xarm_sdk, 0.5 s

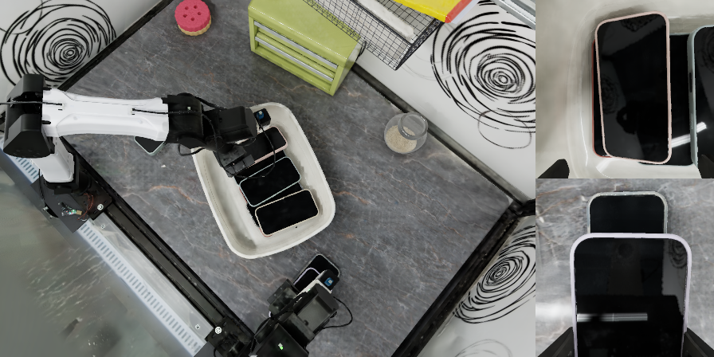R 182 -308 62, 33 0 -94, -1 -100 0, 75. L 341 46 93, 31 -10 -95, -33 -94 -1, 93. Camera 187 -200 902, 18 17 -97, 68 -73 0
right.set_servo_cartesian([182.5, -308.5, 62.4, 179.9, -19.3, -0.3])
right.set_gripper_position(682)
left.set_servo_cartesian([340.7, 46.3, 92.6, -179.6, -18.8, -19.2])
left.set_gripper_position(845)

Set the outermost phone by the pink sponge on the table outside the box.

right.set_servo_cartesian([218.7, -307.4, 60.4, 180.2, -19.2, 0.0])
right.set_gripper_position(557)
left.set_servo_cartesian([379.8, 37.7, 72.1, -194.4, -18.4, -13.1])
left.set_gripper_position(850)
